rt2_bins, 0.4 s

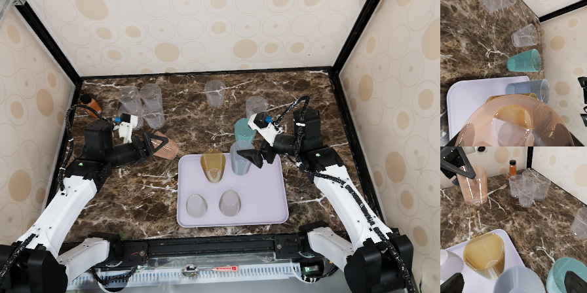R 277 -123 245, 41 82 -40, 89 -45 -1, 93. L 292 144 205, 47 -75 -47, -10 -58 81, 72. Camera -101 -38 942, 46 -1 -89, -4 -100 -1

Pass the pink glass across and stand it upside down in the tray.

0 137 149 151 156 113 142 0 136 108 141 75 143 126 169
